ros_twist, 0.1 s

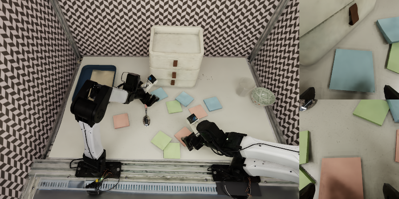R 165 -118 47, 54 42 -73, 62 -78 1, 94. L 405 72 41, 47 -62 -62, -79 -61 1, 94. Camera -198 47 859, 57 4 -82, 3 -100 -2

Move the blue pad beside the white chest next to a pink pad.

right_twist: {linear: {x: -0.012, y: 0.017, z: -0.020}, angular: {x: -0.04, y: 0.04, z: 0.10}}
right_gripper: {position: 0.094}
left_twist: {linear: {x: 0.014, y: -0.017, z: -0.011}, angular: {x: 0.03, y: 0.02, z: -0.09}}
left_gripper: {position: 0.094}
